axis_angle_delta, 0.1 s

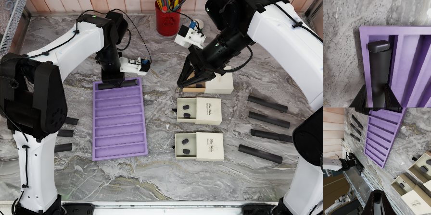R 315 -39 201, -27 66 -70, 29 -64 -71, 11. L 424 168 25, -1 0 -100, -99 -12 1, 28. Camera 29 8 693, 40 1 -92, 0 -100 -1

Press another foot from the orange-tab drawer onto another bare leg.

right gripper: 0.0
left position: -0.3 0.1 2.7; rotation: 0.25 0.47 -0.84 0.6; gripper: 2.7
